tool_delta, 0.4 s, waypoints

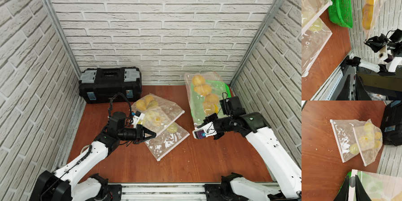R 235 644 357, -52 80 32, -35 -53 77, 11. L 13 668 333, 96 27 10, 28 -95 -14, 9. Camera 883, 0 78 63, 100 0 0

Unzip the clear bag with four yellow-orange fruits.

R494480500512505507489 L500500499500500500496
